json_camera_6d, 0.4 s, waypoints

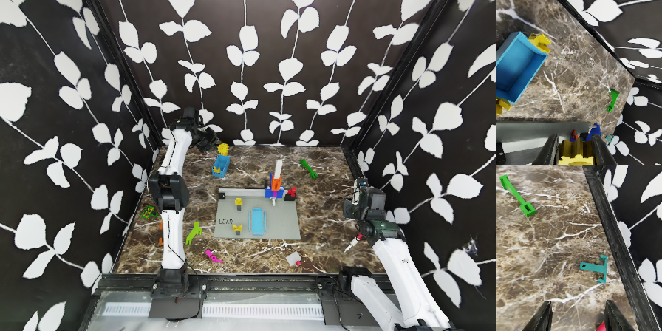R 414 147 786, 27 -13 96, 96 7 -26, 44. L -136 -96 932, 56 16 81, 63 -72 -28, 28. Camera 883, 1 -63 -77
{"right": {"position": [0.414, 0.147, 0.786], "rotation": [0.035, -0.989, -0.143, 0.963, 0.072, -0.259], "gripper": 0.044}, "left": {"position": [-0.136, -0.096, 0.932], "rotation": [-0.543, -0.671, 0.505, 0.630, -0.723, -0.284], "gripper": 0.028}}

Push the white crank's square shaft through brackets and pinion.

{"right": {"position": [0.438, 0.218, 0.774], "rotation": [0.491, -0.868, 0.072, 0.833, 0.443, -0.331], "gripper": 0.043}, "left": {"position": [-0.042, -0.106, 0.948], "rotation": [-0.147, -0.921, 0.361, 0.611, -0.372, -0.699], "gripper": 0.000}}
